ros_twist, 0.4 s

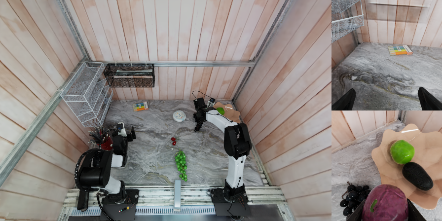R 504 -267 123, 56 -50 -66, -64 -77 4, 54. L 380 321 119, 98 9 -20, 10 -99 4, 94. Camera -118 47 909, 64 0 -77, -1 -100 -1

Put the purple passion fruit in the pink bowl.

right_twist: {linear: {x: 0.008, y: -0.141, z: 0.015}, angular: {x: -0.04, y: -0.03, z: -0.33}}
right_gripper: {position: 0.049}
left_twist: {linear: {x: 0.000, y: 0.000, z: 0.000}, angular: {x: 0.00, y: 0.00, z: 0.00}}
left_gripper: {position: 0.094}
